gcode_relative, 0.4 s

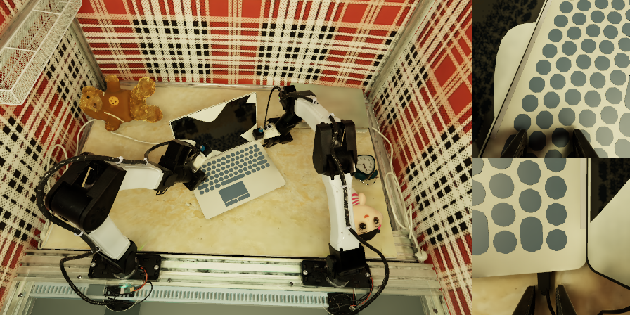R 462 -123 16, -6 41 -91, 89 44 14, 20. L 313 120 24, 45 -41 -79, -69 -73 -1, 40. Camera -161 3 892, 53 -1 -85, 3 -100 3

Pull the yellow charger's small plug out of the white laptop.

T1 G91 G1 X0.1 Y0.2 Z-0.1 A0.0 B-0.4 C-0.1 S19.8
T2 G91 G1 X0.0 Y0.0 Z0.0 A0.0 B0.0 C0.0 S39.7
